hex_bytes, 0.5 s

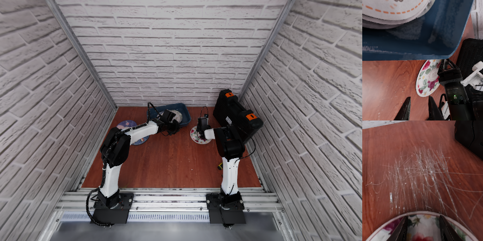R 196 788 570, 18 66 73, 97 1 -26, 43. L -4 705 488, 56 74 37, 63 -67 39, 25. Camera 804, 1 78 63, 100 -1 0

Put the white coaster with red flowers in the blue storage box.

8C581E7187EF7867F98B06487988ED7C07CA80ABB2
